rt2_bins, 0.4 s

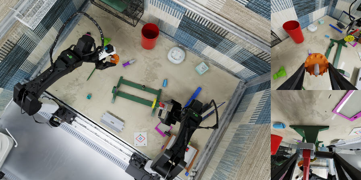R 319 -216 119, -3 64 -77, -98 -15 -9, 90. L 393 154 224, 50 -62 -60, -74 -67 8, 56. Camera 163 -126 1189, 16 9 -98, 53 -85 0

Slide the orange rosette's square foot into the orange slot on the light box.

0 128 128 129 128 127 128 28 128 128 128 128 128 128 212
